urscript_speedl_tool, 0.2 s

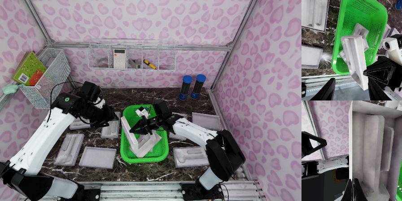R -86 651 347, -93 30 -23, 29 96 5, 1. L -178 593 368, 41 88 23, 84 -47 27, 53. Camera 876, 1 77 64, 100 -1 0

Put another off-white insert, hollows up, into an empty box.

speedl(in_tool([-0.014, -0.017, 0.002, 0.21, 0.09, 0.20]), a=5) # right
rq_move(255) # right
speedl(in_tool([-0.024, 0.034, -0.013, -0.08, 0.01, -0.29]), a=5) # left
rq_move(104) # left
